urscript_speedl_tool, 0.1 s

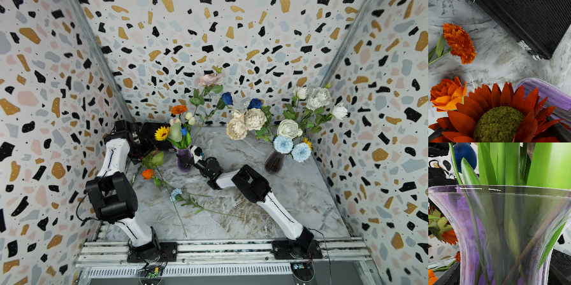R -151 732 558, -79 -33 52, 55 -1 83, 75. L -317 709 521, 20 89 42, 78 -40 49, 79. Camera 881, 1 76 64, 100 -1 0

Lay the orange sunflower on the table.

speedl(in_tool([0.000, 0.000, 0.000, 0.00, 0.00, 0.00]), a=5) # right
rq_move(66) # right
speedl(in_tool([-0.006, 0.040, 0.100, 0.08, -0.23, -0.09]), a=5) # left
rq_move(51) # left
